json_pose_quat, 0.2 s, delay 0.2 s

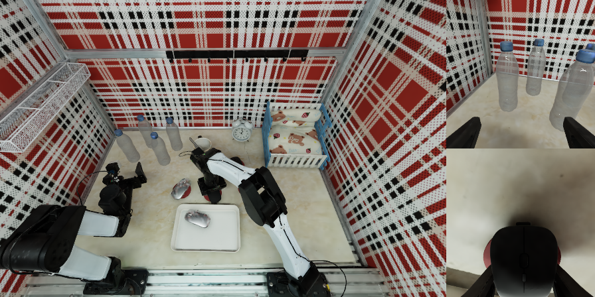R 339 -4 24, 0 0 -100, 38 -92 0, 53. L 372 339 157, 97 23 -4, 24 -97 4, 86. Camera -49 -60 796, 64 1 -77, 1 -100 0
{"right": {"position": [0.339, -0.004, 0.024], "rotation": [0.000, 0.981, 0.195, 0.000], "gripper": 0.053}, "left": {"position": [0.372, 0.339, 0.157], "rotation": [0.068, -0.713, -0.098, -0.691], "gripper": 0.086}}

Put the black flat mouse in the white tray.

{"right": {"position": [0.329, -0.013, 0.047], "rotation": [0.011, 0.973, 0.230, -0.026], "gripper": 0.012}}
